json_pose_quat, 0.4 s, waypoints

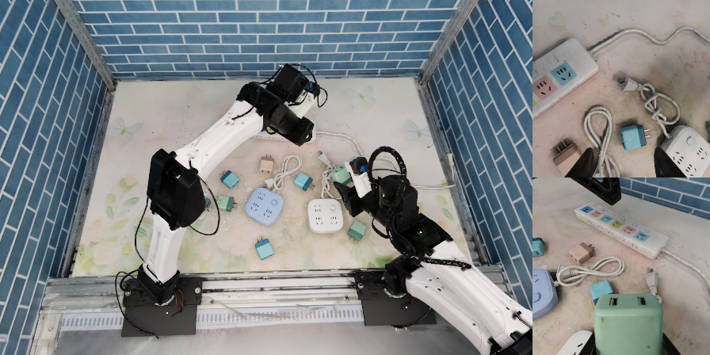R 241 -177 154, 78 43 -46, 51 -86 7, 40. L 371 -71 189, 24 -49 -84, -70 -68 20, 46. Camera -131 50 901, 46 -3 -89, -3 -100 1
{"right": {"position": [0.241, -0.177, 0.154], "rotation": [0.111, -0.818, -0.245, -0.508], "gripper": 0.040}, "left": {"position": [0.371, -0.071, 0.189], "rotation": [0.193, 0.893, -0.349, 0.209], "gripper": 0.046}}

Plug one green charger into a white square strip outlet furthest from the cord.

{"right": {"position": [0.256, -0.152, 0.198], "rotation": [0.127, -0.739, -0.269, -0.605], "gripper": 0.000}, "left": {"position": [0.304, -0.090, 0.248], "rotation": [0.274, 0.863, -0.394, 0.156], "gripper": 0.047}}
